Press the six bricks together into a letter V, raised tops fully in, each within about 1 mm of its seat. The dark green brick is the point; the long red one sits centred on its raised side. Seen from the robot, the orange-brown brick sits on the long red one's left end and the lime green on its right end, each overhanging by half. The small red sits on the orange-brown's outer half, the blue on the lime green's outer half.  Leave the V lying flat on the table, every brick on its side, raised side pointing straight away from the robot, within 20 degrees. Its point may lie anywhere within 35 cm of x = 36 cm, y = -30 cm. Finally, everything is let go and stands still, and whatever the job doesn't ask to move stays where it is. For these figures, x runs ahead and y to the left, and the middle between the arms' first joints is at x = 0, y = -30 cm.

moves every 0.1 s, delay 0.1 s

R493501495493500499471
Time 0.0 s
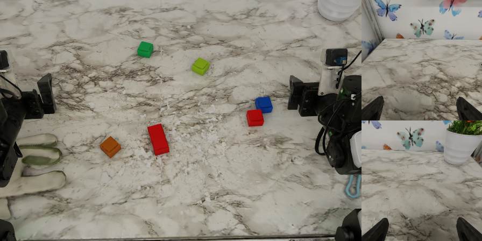C558 R570655377497534594600498504092 L415647369495528596600500505091

R485501491486499499471
R479499487480499498484
R478501487476500498500
R480511482470502498500
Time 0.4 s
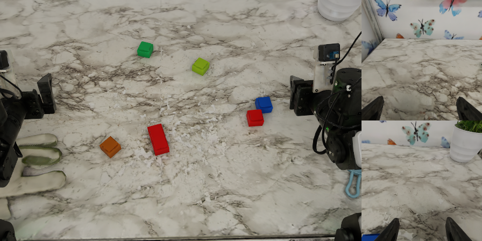C558 R564652375494542591600497508063 L415647369495528596600500505091

R481520476466502498500
R482521473465503497500
R482518472466503497500
R482514472468503497500
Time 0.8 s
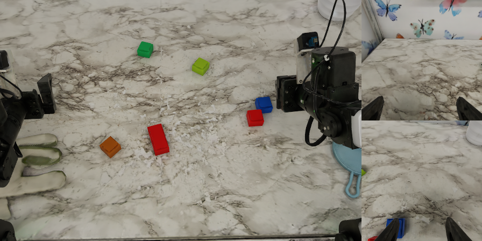C558 R556653372494565576599497511063 L415647369495528596600500505091

R483515472468503497500
R484518471468503497500
R484517471468503497500
R491513477477503497500
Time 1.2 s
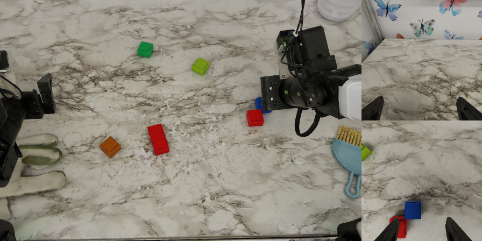C558 R549656366495583555599498512063 L415647369495528596600500505091

R492511479479503498500
R492511480481503499500
R489510484482502499500
R490506487486501500500
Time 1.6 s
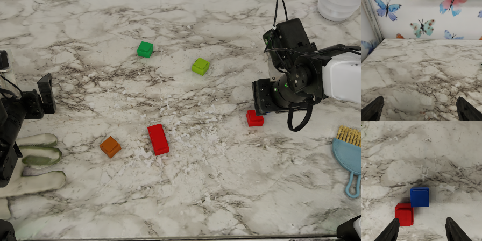C558 R546660362498593537599498510063 L415647369495528596600500505091

R493506488487501500500
R495506490488501500500
R495507492489501500500
R495508492489500500500
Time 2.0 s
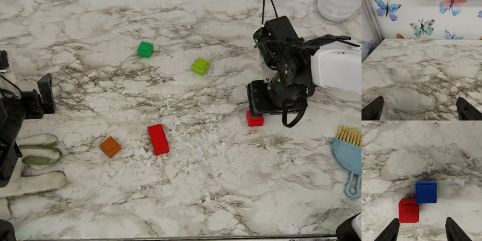C558 R544662360499596527600498510063 L415647369495528596600500505091

R495507493489500500500
R495505494491500501500
R496502495493500501500
R498500495496501500500
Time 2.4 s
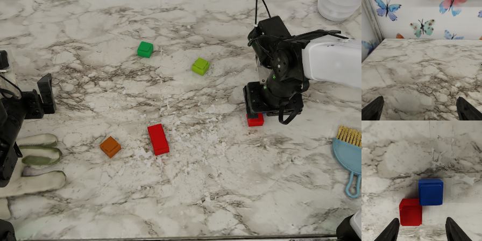C558 R543665359499598519599499510063 L415647369495528596600500505091

R499499497497501500500
R499499498
R498498498
R499499498
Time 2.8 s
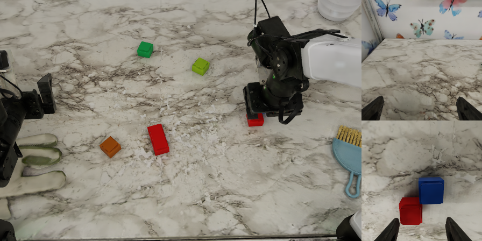C558 R543665358499598518600499509063 L415647369495528596600500505091

R499500498
R499500498
hold
hold
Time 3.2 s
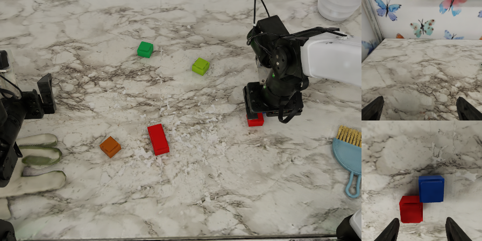C558 R543665358500599516600499509063 L415647369495528596600500505091

hold
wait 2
R493500503
R487500504
R487501504
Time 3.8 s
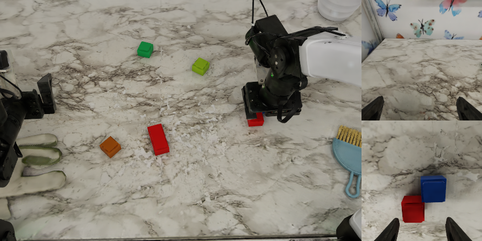C558 R541664358499599516600499509063 L415647369495528596600500505091

R493505502
R499508501
R501510502
R501512502
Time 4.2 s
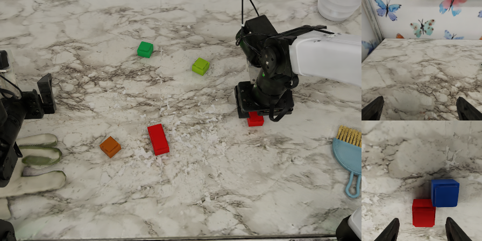C558 R538665359499599515600499510063 L415647369495528596600500505091

R501511501
R502512500
R503514499
R503514498
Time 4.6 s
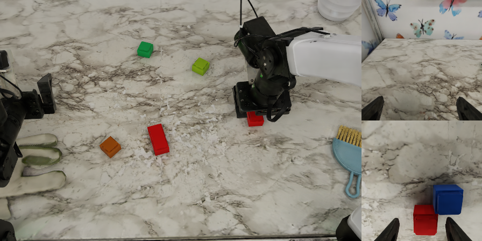C558 R538667360499599516600500510063 L415647369495528596600500505091

R504511497
R504508497
R504506497
R504506497
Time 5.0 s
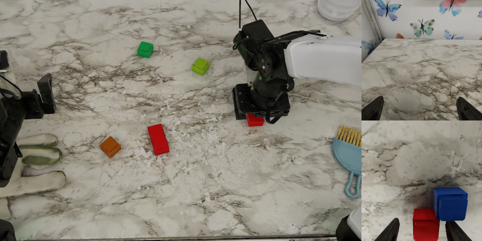C558 R538669360499599516600500510063 L415647369495528596600500505091

R504506496
R504505497
R502502499
hold
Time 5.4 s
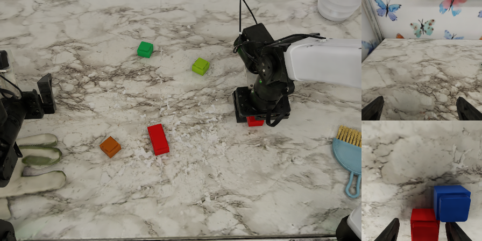C558 R538670359499599516600500510063 L415647369495528596600500505091

hold
hold
hold
R501500500500501500460
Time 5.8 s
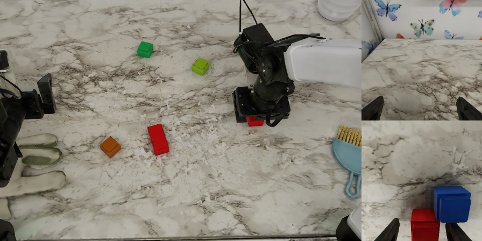C558 R538670359499599516600500510063 L415647369495528596600500505091

R501500500500501500460
R501500500500501500476
R500500499500500500490
R501500499500500500490
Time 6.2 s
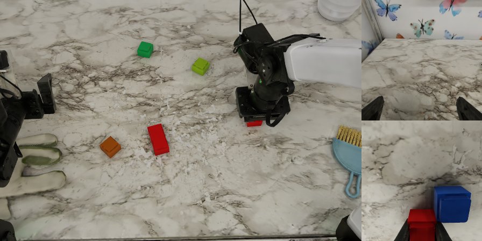C558 R538670359499599516600500509031 L415647369495528596600500505091

R501500499500500500491
R493493498
R485486497
R472484496
R460483496
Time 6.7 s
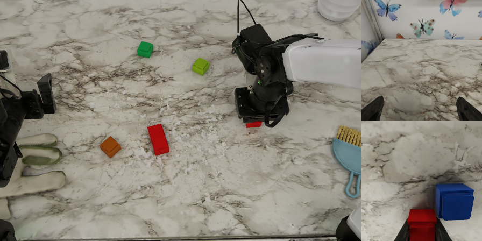C558 R536670358499599515600499509031 L415647369495528596600500505091

R456485498
R457492496500503499490
R459496494499504498490
R458496495499504498490
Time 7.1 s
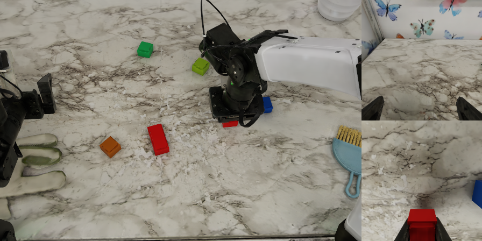C558 R522666356498599516599500511031 L415647369495528596600500505091

R471496497500504499490
R474497498500503499490
R476498498501503499490
R473499500
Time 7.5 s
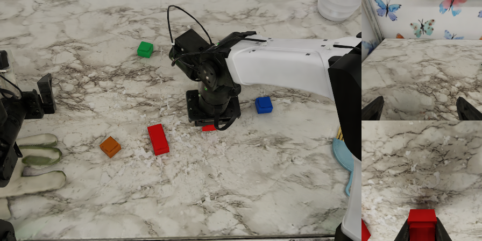C558 R512667354499599515600500509031 L415647369495528596600500505091

R473498499
R479498500
R486497501
R491500502
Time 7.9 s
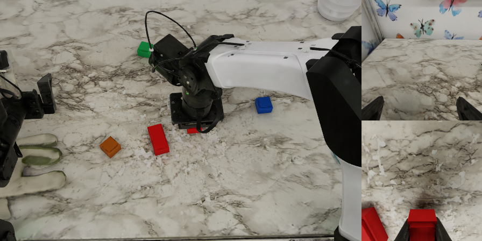C558 R504667353498599516600500509031 L415647369495528596600500505091

R494503502
R494505502
R494506502
R493506502
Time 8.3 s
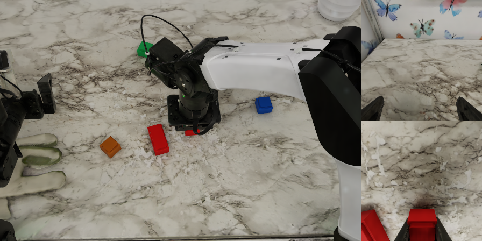C558 R503669353499599515600499507031 L415647369495528596600500505091

R493506503
R494505503
R495503502
R496503502
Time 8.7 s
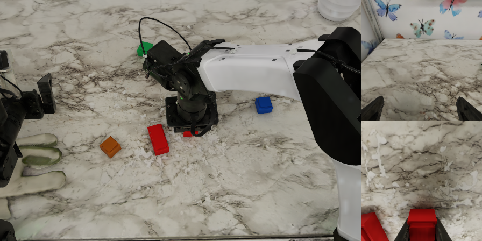C558 R502670353499599515600500507031 L415647369495528596600500505091

R496503502
R496503502
R496503502
R496503502
R497503502
R498503501
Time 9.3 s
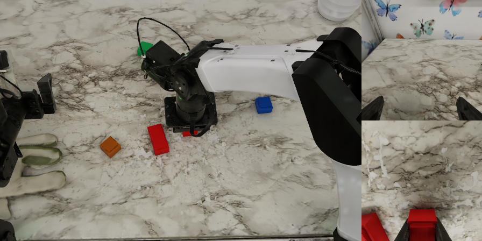C558 R502670353500599516600499508031 L415647369495528596600500505091

R499503501
R499503500
R499503500
R500503500
R500503500
R500503500
R500503500
R500503500
R500503500
R500503500
R500503500499500500533
R500503500499500500533
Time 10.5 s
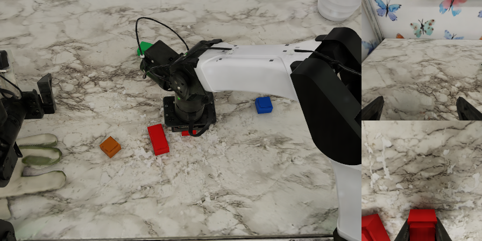C558 R501670353500599517600499508036 L415647369495528596600500505091

R501503499499500499522
R501498498
R501498498
R501498498
R501489498
R501479498
R506466501
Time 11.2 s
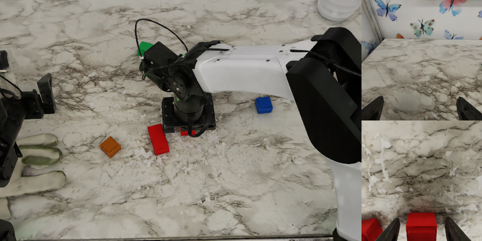C558 R501671353500599516600498508062 L415647369495528596600500505091

R512454504
R526459508
R537464511501498503500
R542472514502498503500
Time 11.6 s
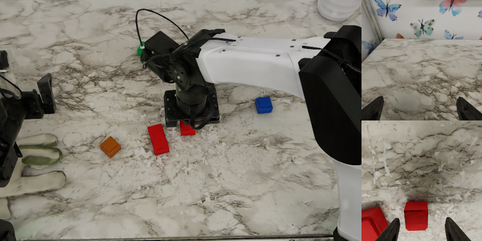C558 R504664354501599515600497507062 L415647369495528596600500505091

R546482511501497501500
R543487510500495501500
R540488510501495502500
R541487512502495502500
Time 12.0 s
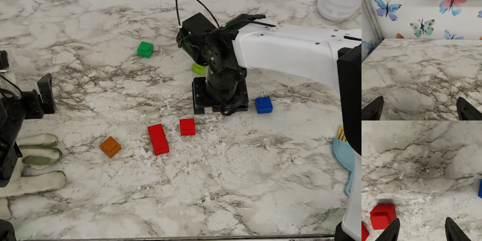C558 R517662358502599514600497506062 L415647369495528596600500505091

R540487513503494503500
R537487513503494503500
R533489513504494503500
R528490511504494503500
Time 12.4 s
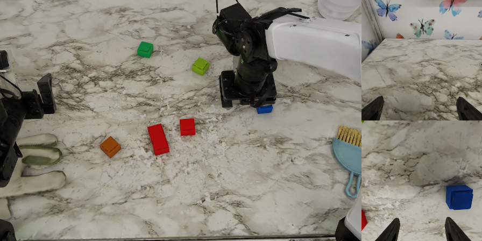C558 R532662363502599512600497507062 L415647369495528596600500505091

R523491509504494503500
R519490508504495503500
R515489507504496503500
R509488506504496503500
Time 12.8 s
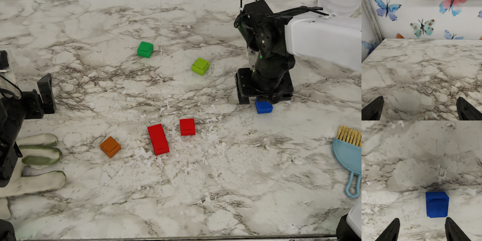C558 R540663365502599512600497509062 L415647369495528596600500505091

R507490505504497503500
R506492504504497503500
R507494503504498503500
R508494503504498502500
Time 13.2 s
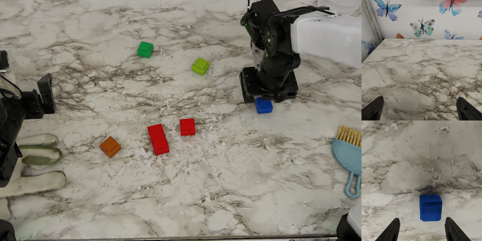C558 R542664366501599512599497510062 L415647369495528596600500505091

R508494504504498502500
R507493505504498503500
R505492504504498503500
R503491503504498502500
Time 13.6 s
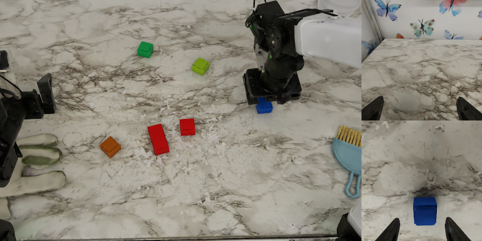C558 R544665367501599512599498511062 L415647369495528596600500505091

R501490502504498502500
R501490502503499502500
R501490502503499502500
R501490502503499502500
